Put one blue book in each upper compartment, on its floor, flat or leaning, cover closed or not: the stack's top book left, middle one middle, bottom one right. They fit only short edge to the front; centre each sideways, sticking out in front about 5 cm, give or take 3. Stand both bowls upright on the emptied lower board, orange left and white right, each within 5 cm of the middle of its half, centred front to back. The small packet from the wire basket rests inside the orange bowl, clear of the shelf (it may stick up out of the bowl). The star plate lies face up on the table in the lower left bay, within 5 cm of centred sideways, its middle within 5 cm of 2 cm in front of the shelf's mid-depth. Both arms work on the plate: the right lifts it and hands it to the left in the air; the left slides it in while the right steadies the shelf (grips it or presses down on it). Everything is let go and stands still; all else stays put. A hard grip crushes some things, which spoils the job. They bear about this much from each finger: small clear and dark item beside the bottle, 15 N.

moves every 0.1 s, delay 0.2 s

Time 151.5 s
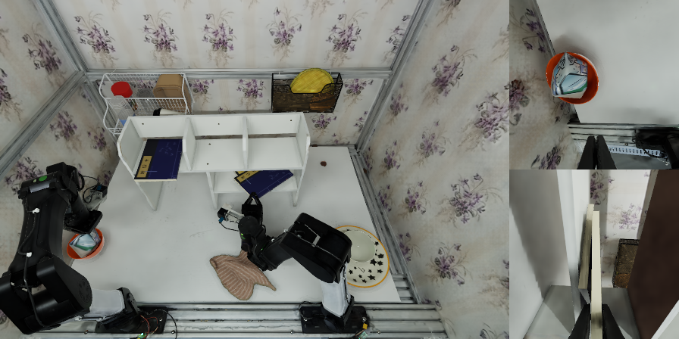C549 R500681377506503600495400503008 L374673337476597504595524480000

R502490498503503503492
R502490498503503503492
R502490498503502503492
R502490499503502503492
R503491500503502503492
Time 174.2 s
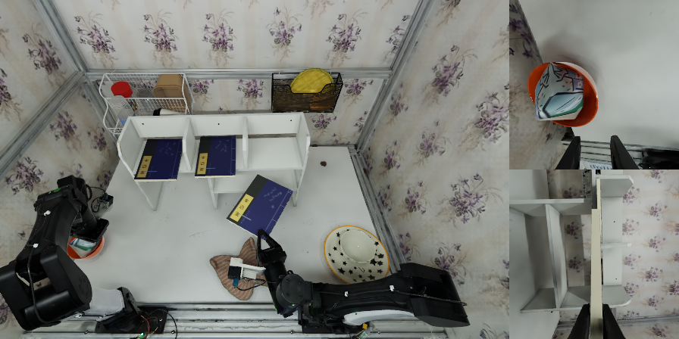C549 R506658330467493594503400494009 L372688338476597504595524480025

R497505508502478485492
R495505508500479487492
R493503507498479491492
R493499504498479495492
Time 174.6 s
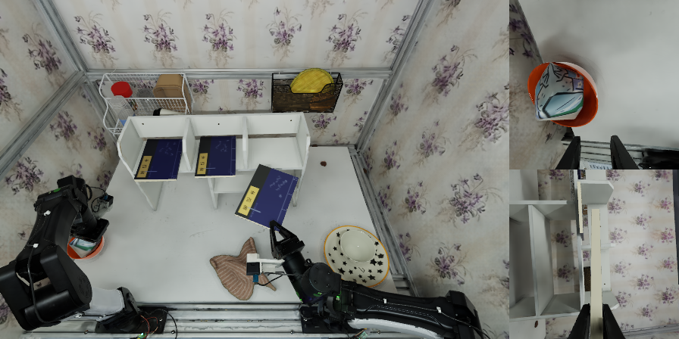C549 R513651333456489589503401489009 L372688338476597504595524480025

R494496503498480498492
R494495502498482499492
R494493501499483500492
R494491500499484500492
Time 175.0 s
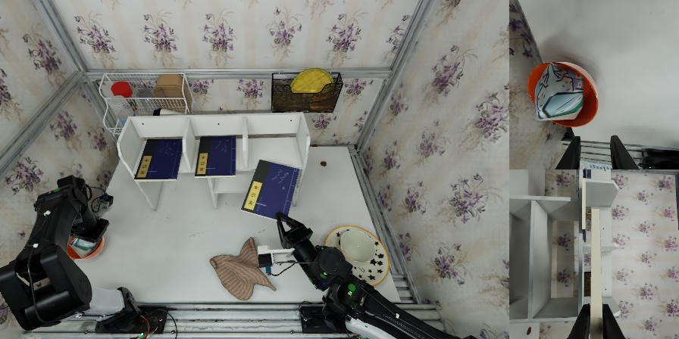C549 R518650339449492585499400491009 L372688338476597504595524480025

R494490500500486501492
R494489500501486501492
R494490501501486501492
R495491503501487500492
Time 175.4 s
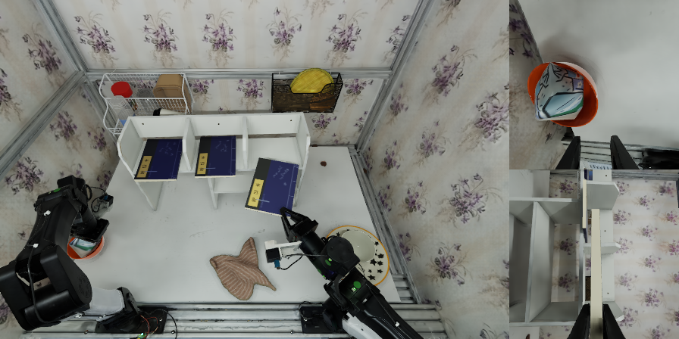C549 R520649342443494582500400493009 L372688338476597504595524480025

R495490503501487500492
R494488502502487501492
R495487502503487501492
R495485503503486501492
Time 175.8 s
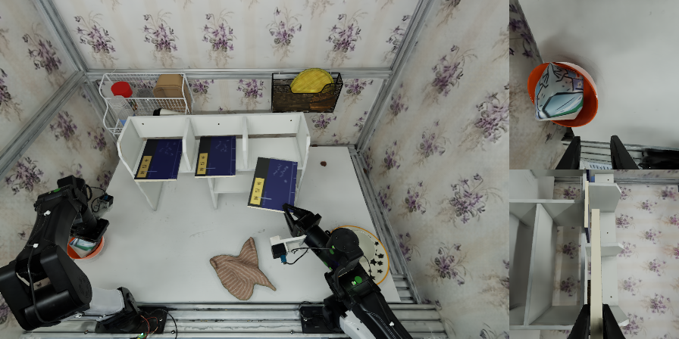C549 R522649345438497579499400496009 L372688338476597504595524480025

R496484504504486501492
R498483508504485501492
R499485511504484500492
R501486520504485500492
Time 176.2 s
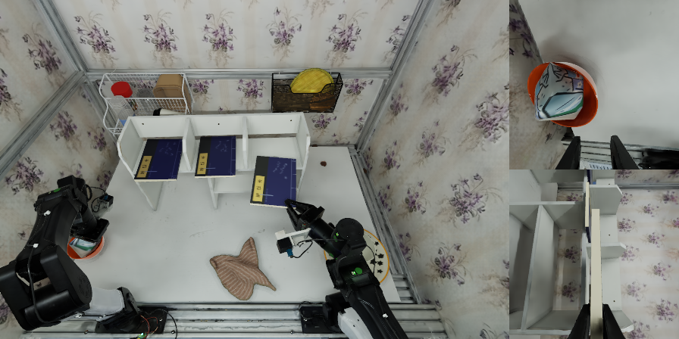C549 R524649348433499575500400499009 L372688338476597504595524480025

R501487527505485499492
R499492532505488499492
R497495534505492499492
R495499532505495499492
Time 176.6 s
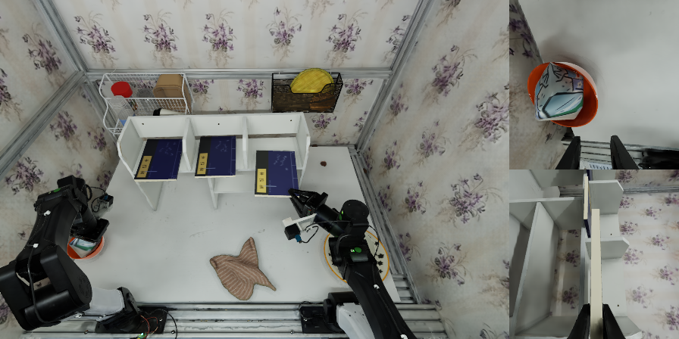C549 R527648356428501570500400502009 L372688338476597504595524480025

R495496529507496499492
R496496527506497500492
R496497523505497500492
R496498517505497500492
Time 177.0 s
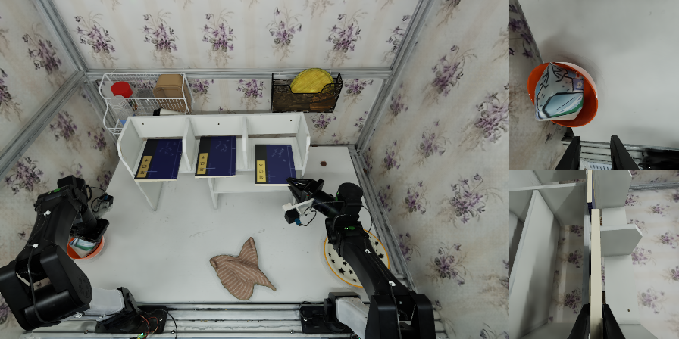C549 R527651370426503567500400505009 L372688338476597504595524480025

R497498514504497500492
R497499512503497500492
R497499511502497500492
R496500510502497500492
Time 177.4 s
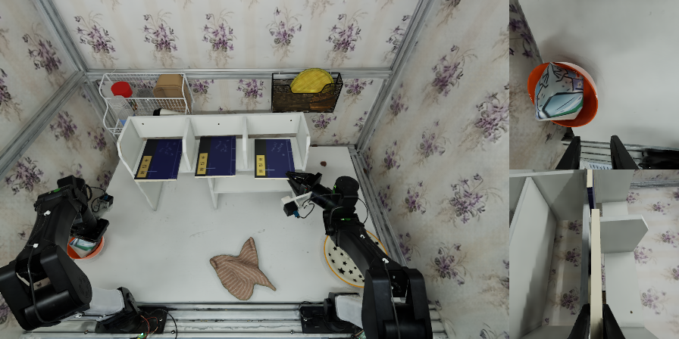C549 R527652376426502567500400503009 L372688338476597504595524480025

R496501509502497500492
R497501509501497500492
R497502509501497500492
R497501506501497500492
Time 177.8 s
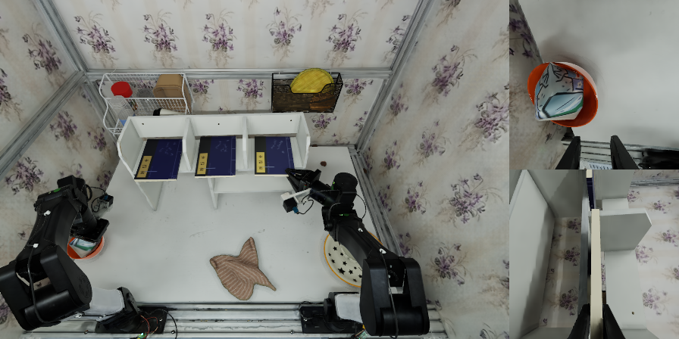C549 R527652379426502567500400502009 L372688338476597504595524480025

R497502503501497500492
R497501501501497500492
R497502501501497500492
R497501501501497500492
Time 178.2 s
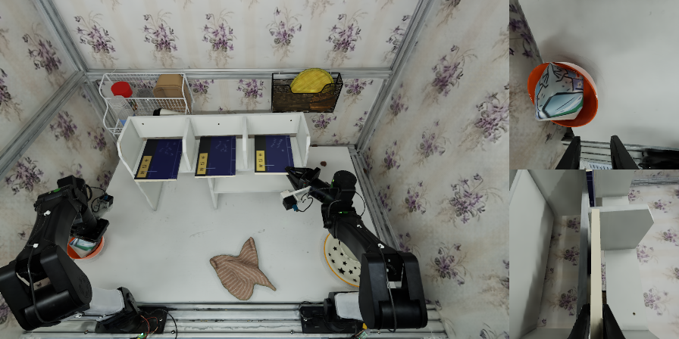C549 R527652381426502567500400502009 L372688338476597504595524480025

R497501501501497500492
R498501500
R498501499
hold
hold
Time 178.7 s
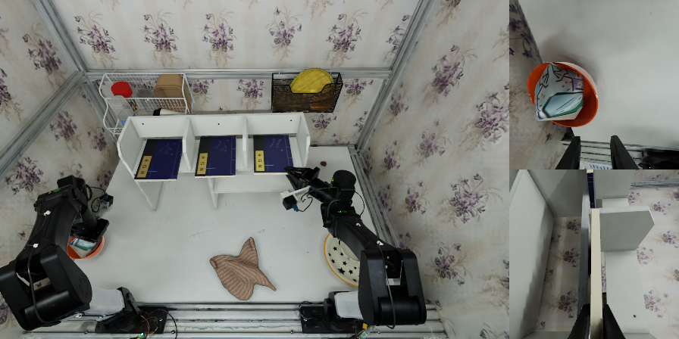C549 R526652381425501566500400502009 L372688338476597504595524480025

hold
hold
hold
R500501501499500500540
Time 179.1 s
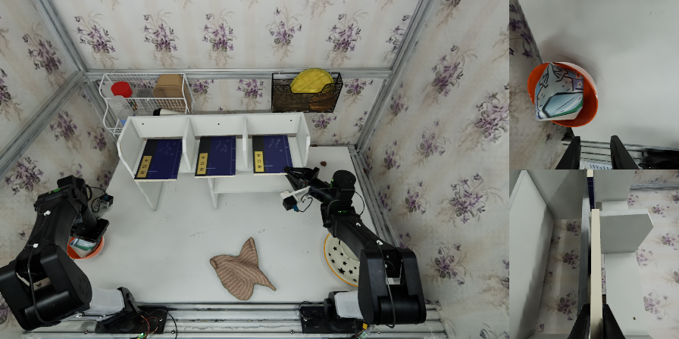C549 R526652381424501565500400501009 L372688338476597504595524480025

R500500501499500500540
R500501500499500500540
R500506500497500499513
R500509499496500499506
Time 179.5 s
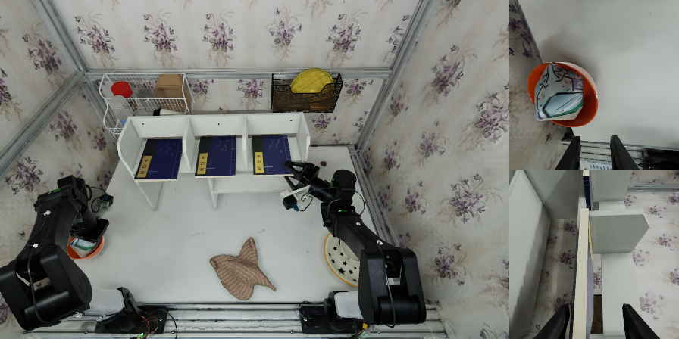C549 R526651381424499565500400499047 L372688338476597504595524480025

R500509499496500499500
R500507499497500499500
R500506499
R510506488498499500500 L498508502501500501500
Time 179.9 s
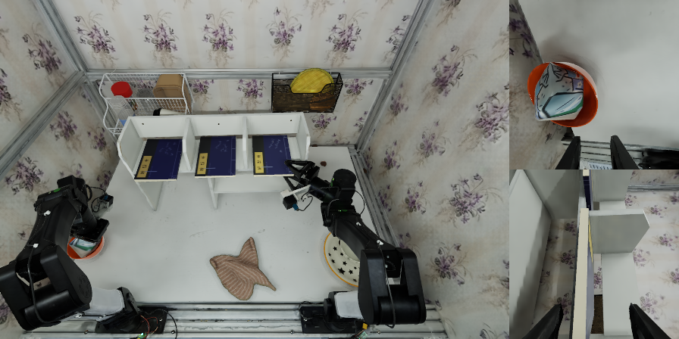C549 R526651381424500565500400500060 L372688338476597504595524480025

R519507477497497500500 L497516504
R527509467496495500500 L495522505503500501500
R530510466495498500500 L492524507503500502500
R530513468493501500500 L490525508504501502500
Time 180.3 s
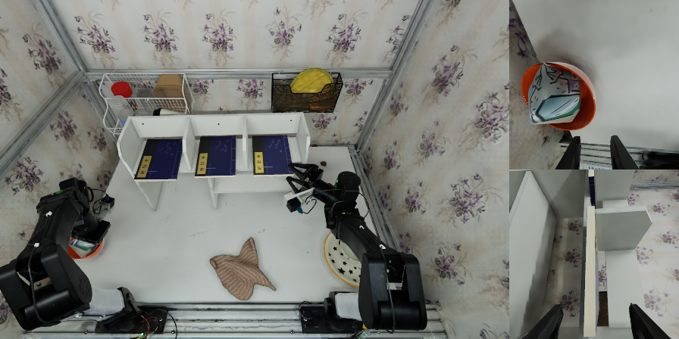C549 R530652378424502565500400503060 L372692338477597503595523480025

R525515473492503500500 L491522510503501502500
R521518480489508497500 L491526507
R518522485487512494500 L491529505501501501500
R518525485485517491500 L493522504
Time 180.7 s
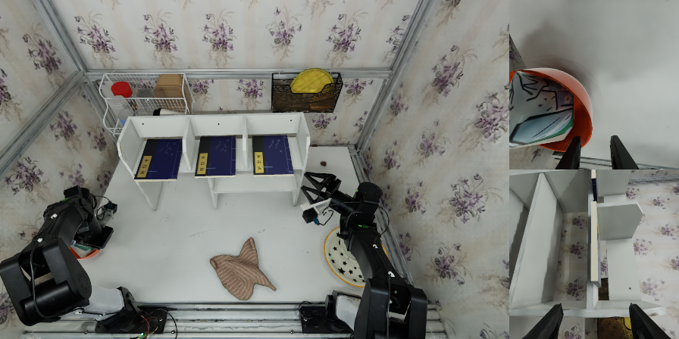C549 R541653369427504568500400506060 L371700338477597503595523481025

R521527485484521488500 L494511506
R524528485483523487500 L495501508503501502500
R526528485483524487500 L497498506503501502500
R526526485483525487500 L498499504
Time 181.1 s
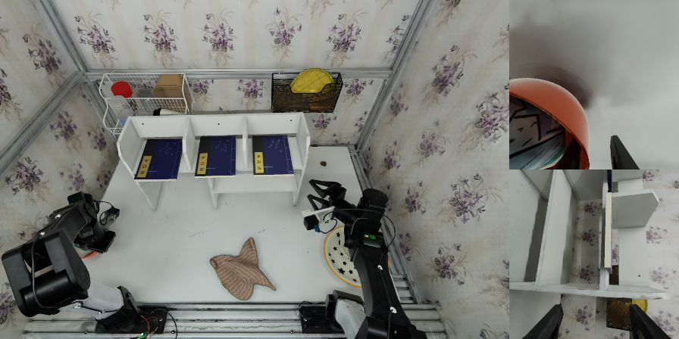C549 R545656364438517577493402516060 L369707338477597502595523480025

R526525483483525487500 L499499503
R525523482483525488500 L499499502
R526522482482525489500
R526522481482525490500
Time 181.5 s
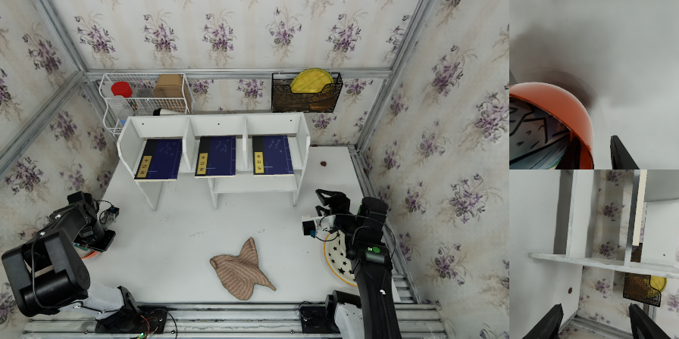C549 R551662358459534585487406532060 L369707339476597503595524480025

R527521481482526492500
R527521479482526494500
R527518478483526495500
R526516478483526496500
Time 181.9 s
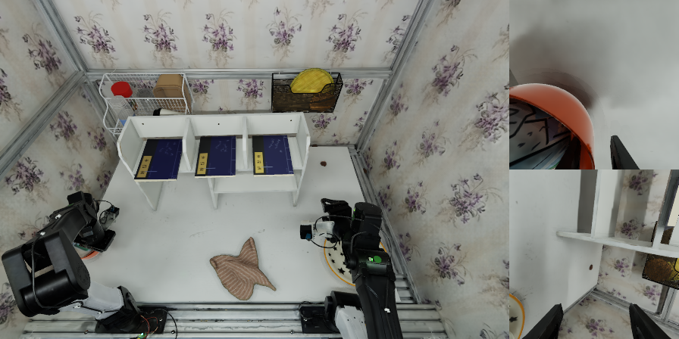C549 R555666352480550584485414548060 L369707339476597504595524480025

R524516478484526497500
R523515478484526499500
R522516478484526500500
R522516478484526501500
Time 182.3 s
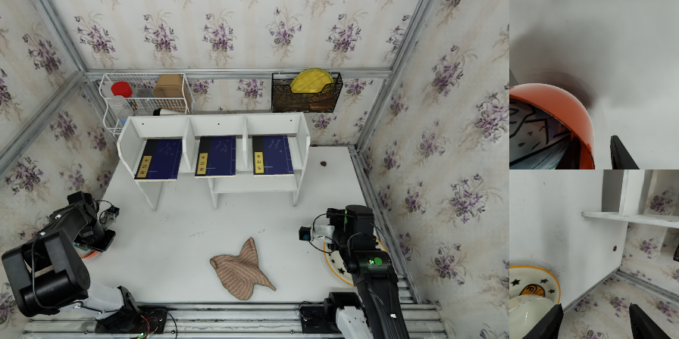C549 R560671346499564577493423564059 L369707339476597504595524480025

R520516478484526502500
R519516478484526503500
R518515478484525504500
R517515478485525505500
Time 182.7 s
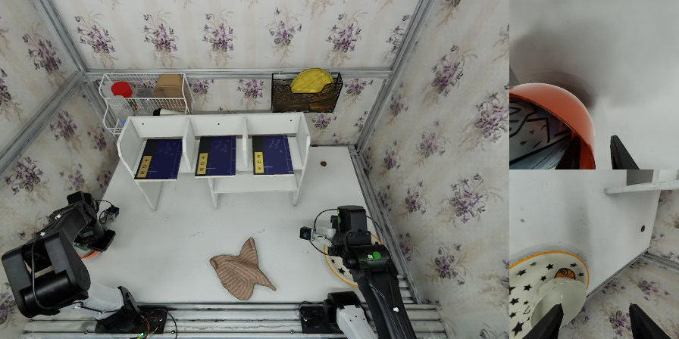C549 R564676340513576563510436576059 L369707339476597504595524480025

R516514478486525506500
R517514479487525507500
R517513481488525507500
R515512482488523508500
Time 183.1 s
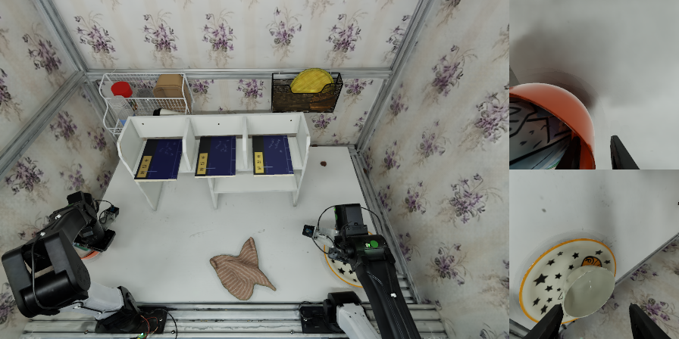C549 R568681334520586546530450581059 L369707339476597504595524480025

R511511483490520508500
R508509485491517508500
R503505490495511506500
R502504492496509505500
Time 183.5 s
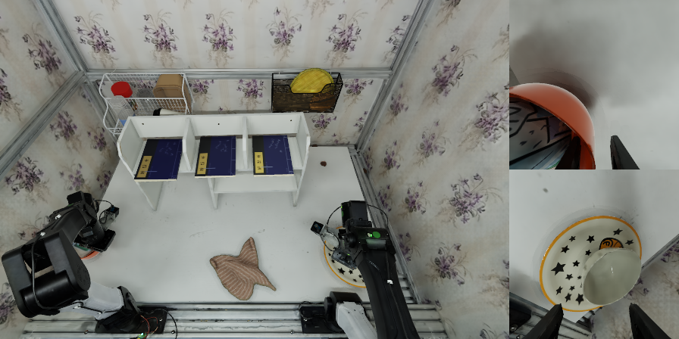C549 R573685329524592532549461578059 L369707339476597504595524480025

R502504493496508504500
R504504493496509504500
R504505492495509505500
R504505492496509505500
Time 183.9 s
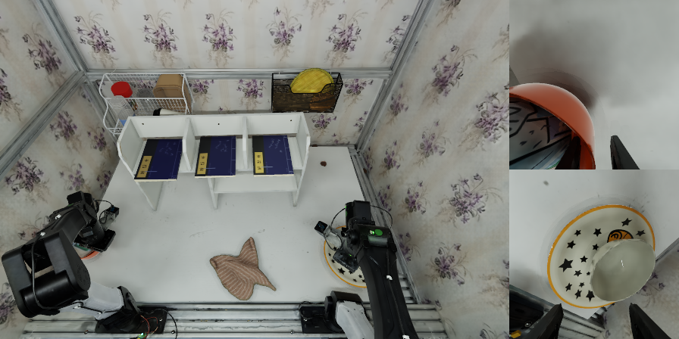C549 R575687327522594524559467574059 L369707339476597504595524480025

R503504493496508504500
R501502495498505503500
R499501497498503503500
R499500497499502502500
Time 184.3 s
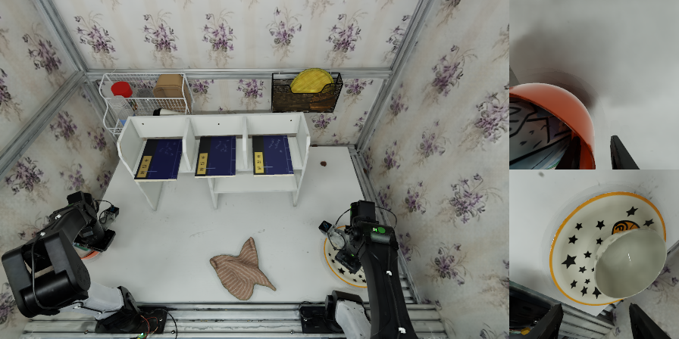C549 R576689325521596519565472570059 L369707339476597504595524480025

R499500498
R499500498
R499499498
hold
